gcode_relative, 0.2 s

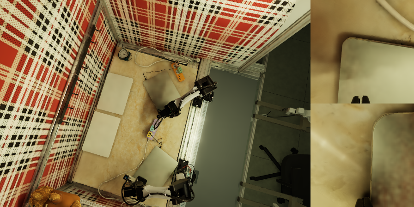R 189 -117 20, 3 -2 -100, 68 -73 4, 2. L 282 431 55, 14 3 -99, -25 -97 -7, 2. Camera 253 89 1406, 5 -17 -98, -96 -26 0

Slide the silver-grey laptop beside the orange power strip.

T1 G91 G1 X0.0 Y0.0 Z0.0 A0.0 B0.0 C0.0 S3.4
T2 G91 G1 X-17.2 Y21.6 Z-2.4 A0.0 B1.5 C-0.8 S2.0
